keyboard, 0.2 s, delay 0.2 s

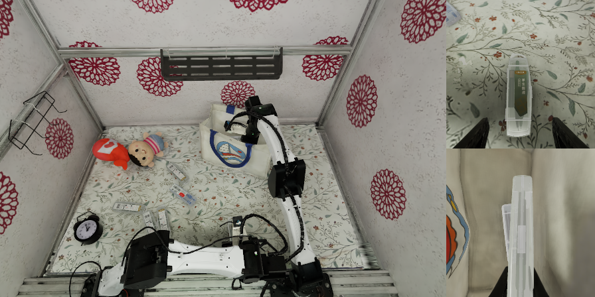R 96 771 674, -18 94 30, 30 -24 92, 19. L 45 821 255, -8 76 65, 99 -1 14, 67. Camera 892, -1 77 63, 100 1 0

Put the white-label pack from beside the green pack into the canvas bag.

R> x12
